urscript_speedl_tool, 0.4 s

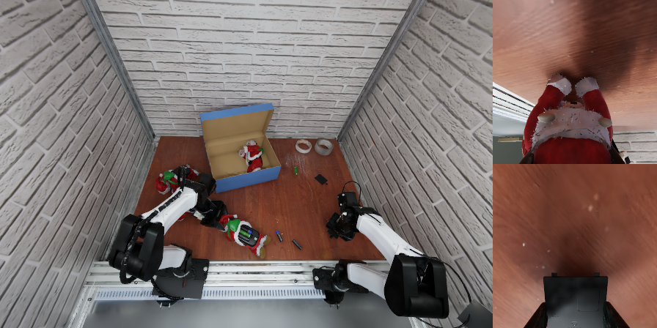R 424 846 295, 11 98 13, 75 0 -66, 47. L -57 795 303, 55 82 -17, 31 -1 95, 46. Camera 886, 3 79 61, 100 -4 0

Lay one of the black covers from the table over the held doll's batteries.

speedl(in_tool([-0.003, -0.003, -0.001, 0.00, 0.00, -0.02]), a=5) # right
rq_move(139) # right
speedl(in_tool([0.000, 0.000, 0.000, 0.00, 0.00, 0.00]), a=5) # left
rq_move(138) # left
